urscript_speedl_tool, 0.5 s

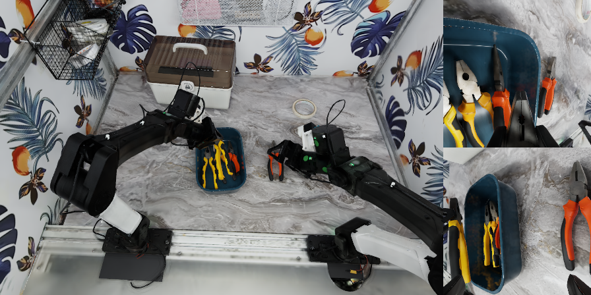R 171 699 410, -59 64 49, 71 70 -4, 86. L -24 713 492, 61 75 27, 75 -65 12, 23. Camera 834, -1 84 54, 100 1 0

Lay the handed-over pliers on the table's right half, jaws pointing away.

speedl(in_tool([-0.007, -0.051, -0.005, 0.93, -0.15, 0.51]), a=5) # right
rq_move(2) # right
speedl(in_tool([0.004, 0.065, 0.023, -0.98, -0.11, -0.32]), a=5) # left
rq_move(255) # left
